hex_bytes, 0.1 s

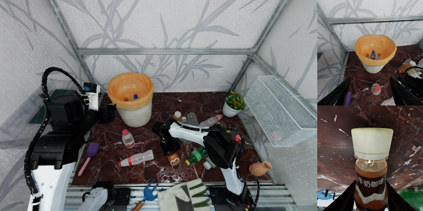R 71 771 264, 8 98 -19, 92 0 40, 54. L -225 401 334, 9 43 90, 99 0 -10, 80. Camera 795, 0 77 64, 100 0 0

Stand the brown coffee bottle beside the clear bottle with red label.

800800800800801809DCF8008008008008008001D9
